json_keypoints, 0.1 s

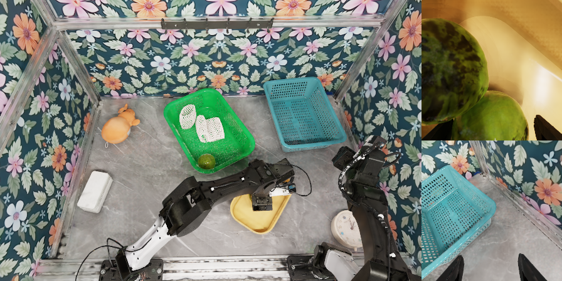R 322 -425 195, 78 -33 -53, -52 -82 -25, 57. L 240 -136 46, 12 -13 -98, -99 -2 -12, 85. Camera -87 50 965, 53 -1 -85, -2 -100 0
{"right": {"points": [228.4, -385.4, 257.9, 342.4, -393.9, 204.7, 302.3, -457.1, 185.0]}, "left": {"points": [225.1, -120.0, 164.3, 188.0, -136.8, 39.9, 292.1, -134.8, 52.8]}}

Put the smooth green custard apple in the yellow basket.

{"right": {"points": [228.5, -385.4, 258.1, 342.6, -393.7, 205.0, 302.2, -457.2, 185.2]}, "left": {"points": [226.1, -118.6, 158.3, 189.5, -130.6, 32.9, 294.5, -129.1, 46.9]}}
